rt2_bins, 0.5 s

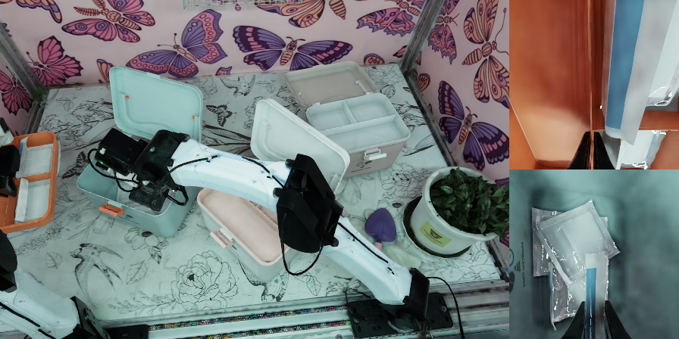R 304 186 96, 40 24 -89, 86 -44 27, 14. L 260 429 196, -1 0 -100, 14 -99 0, 2. Camera -128 5 782, 55 -6 -83, -10 -99 0

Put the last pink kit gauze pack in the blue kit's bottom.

0 121 131 126 127 127 131 255 128 128 128 128 128 128 255
